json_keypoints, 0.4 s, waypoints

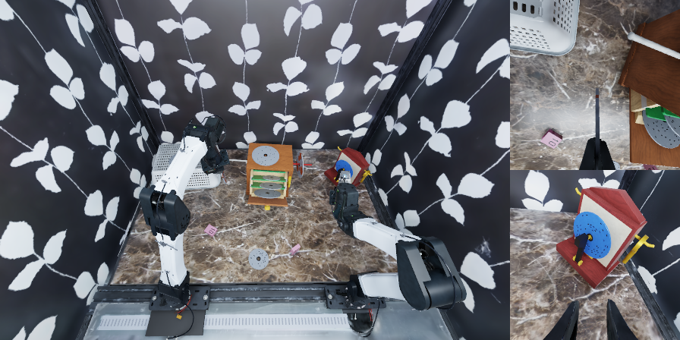R 369 -330 147, 83 -40 -38, -31 -91 28, 29. L 407 182 216, 22 -14 -96, 24 -95 19, 3. Camera -122 56 856, 64 -1 -77, -1 -100 1
{"right": {"points": [269.4, -282.5, 192.9, 377.0, -308.3, 140.5, 362.0, -352.5, 154.0]}, "left": {"points": [380.8, 198.5, 331.7, 410.2, 170.9, 218.2, 404.7, 192.6, 213.7]}}

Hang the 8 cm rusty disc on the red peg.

{"right": {"points": [206.8, -233.2, 242.5, 293.1, -202.8, 161.1, 307.4, -247.8, 174.3]}, "left": {"points": [331.9, 208.6, 313.0, 321.3, 148.0, 209.5, 308.8, 162.7, 204.1]}}
